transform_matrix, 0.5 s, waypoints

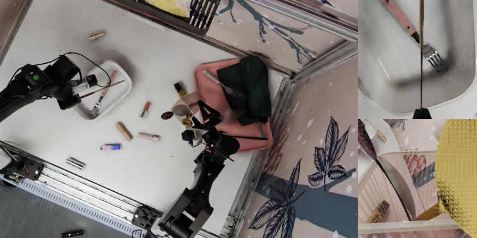R 455 -259 149, 59 80 -9, 59 -35 73, 67. L 324 155 119, -4 -13 -99, -66 -74 12, 1. Camera 321 -254 1115, 8 4 -100, 39 -92 0
right matrix: -0.549 0.590 0.592 0.455 0.486 -0.351 0.801 -0.259 0.680 0.727 -0.094 0.149; gripper: 0.067
left matrix: 0.753 -0.658 -0.037 0.324 -0.656 -0.744 -0.126 0.155 0.056 0.119 -0.991 0.119; gripper: 0.001

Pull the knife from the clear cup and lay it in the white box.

right matrix: -0.550 0.589 0.592 0.455 0.486 -0.350 0.801 -0.259 0.679 0.728 -0.094 0.149; gripper: 0.027
left matrix: 0.758 -0.652 -0.026 0.326 -0.648 -0.748 -0.144 0.160 0.074 0.126 -0.989 0.049; gripper: 0.000
